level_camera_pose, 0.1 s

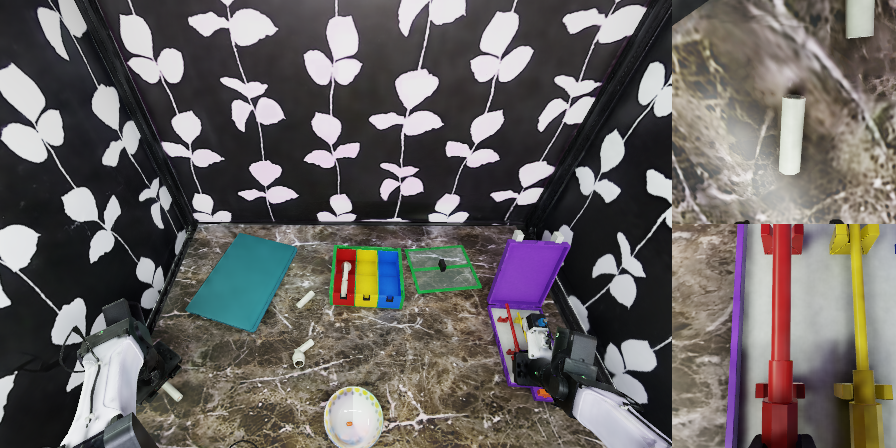R 424 795 322, 4 80 59, 100 0 -8, 14. L -380 742 255, -13 99 8, 52 1 85, 35. Camera 836, -1 72 70, 100 1 0
R606699330504580559600500492014 L405686314487599508552501585035

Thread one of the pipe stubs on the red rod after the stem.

R606697332504579562600500493000 L405686314487599508552500585036
